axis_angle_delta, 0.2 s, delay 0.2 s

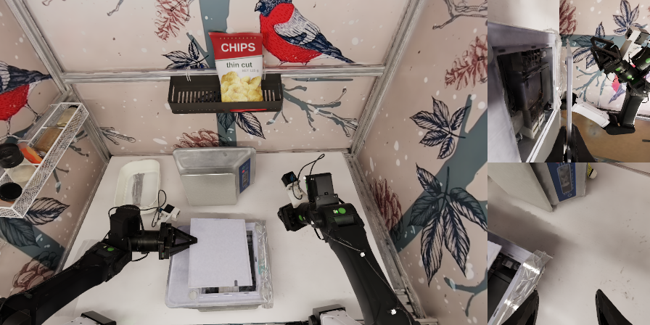R 287 -225 217, 54 32 -78, 45 -89 -5, 54. L 212 59 196, 6 -97 -22, 4 -22 98, 4. Camera -125 -85 900, 67 -1 -74, -3 -100 -1

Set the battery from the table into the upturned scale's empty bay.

right position: 0.2 0.2 0.0; rotation: 0.42 -0.83 0.35 0.6; gripper: 5.4
left position: -0.1 -1.4 0.4; rotation: 0.05 -0.38 -0.93 2.8; gripper: 0.0
